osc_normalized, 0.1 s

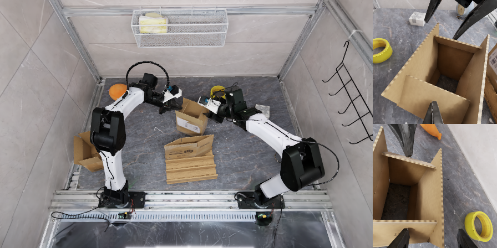R 374 -79 182, 54 58 -61, 84 -38 38, 55. L 393 54 164, -4 -87 -49, -100 2 5, 0. Camera -150 13 922, 51 1 -86, 0 -100 -1

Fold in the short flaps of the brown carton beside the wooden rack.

[0.007, 0.015, -0.036, 0.000, 0.000, 0.000, -0.18, -0.009, -0.015, -0.038, -0.005, 0.004, -0.009, 1.00]
